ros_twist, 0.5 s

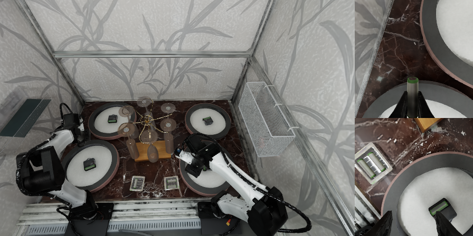R 177 -180 120, 18 17 -97, 87 -49 7, 59. L 365 440 95, 43 30 -85, 31 -93 -17, 14. Camera -139 -90 904, 63 -2 -78, -1 -100 1

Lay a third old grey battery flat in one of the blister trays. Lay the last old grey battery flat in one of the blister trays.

right_twist: {linear: {x: 0.074, y: -0.101, z: 0.018}, angular: {x: 0.08, y: -0.01, z: -1.19}}
right_gripper: {position: 0.060}
left_twist: {linear: {x: -0.139, y: -0.133, z: 0.009}, angular: {x: 0.05, y: 0.09, z: -0.12}}
left_gripper: {position: 0.000}
